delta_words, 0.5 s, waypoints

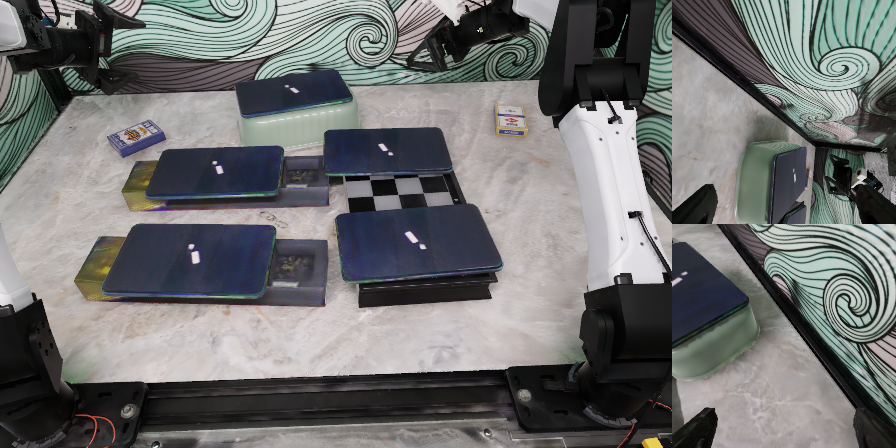R 155 377 852, -73 52 45, 49 -7 87, 90. L -366 344 797, 60 37 71, 37 -92 16, 90. Camera 508, -2 70 71, 100 2 0

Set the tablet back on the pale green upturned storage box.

R right 0 open 1 L left 5 up 5 away 1 tipaway 1 close 1
